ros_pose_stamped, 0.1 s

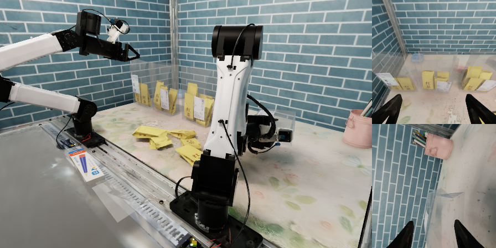R 387 -263 85, 95 -31 -10, -17 -21 -96, 55. L 235 301 292, 96 1 -27, 1 -100 0, 88. Camera -292 -502 377, 67 63 -39, 68 -73 0
right_pose: {position: {x: 0.3873, y: -0.2631, z: 0.0852}, orientation: {x: -0.508, y: 0.539, z: -0.589, w: 0.323}}
right_gripper: {position: 0.0555}
left_pose: {position: {x: 0.2346, y: 0.3005, z: 0.2915}, orientation: {x: -0.796, y: -0.003, z: -0.605, w: 0.002}}
left_gripper: {position: 0.0885}

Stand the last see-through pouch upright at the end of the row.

right_pose: {position: {x: 0.3952, y: -0.2704, z: 0.0735}, orientation: {x: -0.496, y: 0.563, z: -0.566, w: 0.341}}
right_gripper: {position: 0.0544}
left_pose: {position: {x: 0.2346, y: 0.3005, z: 0.2914}, orientation: {x: -0.796, y: -0.003, z: -0.605, w: 0.002}}
left_gripper: {position: 0.0886}
